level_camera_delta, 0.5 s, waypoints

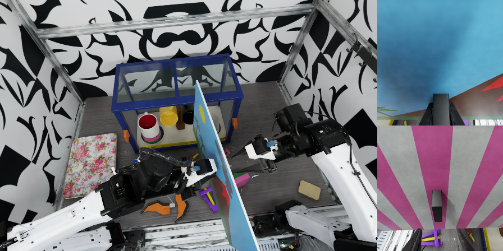R 125 549 235, -90 40 -18, -26 -17 95, 40. L 44 566 214, 87 39 32, 27 18 -95, 14. Camera 889, -2 83 56, 100 3 0

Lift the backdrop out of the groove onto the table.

R466508497501502499501 L500503500500500501486
